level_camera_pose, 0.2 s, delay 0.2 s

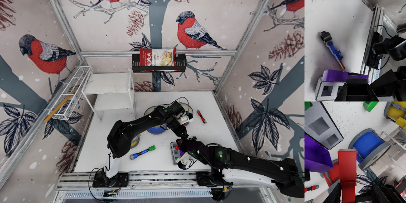R 166 712 291, -40 64 66, -79 -60 10, 44. L 192 695 327, 65 70 -28, 26 -56 -79, 25. Camera 879, 0 76 65, 100 0 0
R542678323460564566421440510044 L548674332565570472526444421025

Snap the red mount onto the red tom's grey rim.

R542679322462566564419442512044 L548674332564572473527447420000
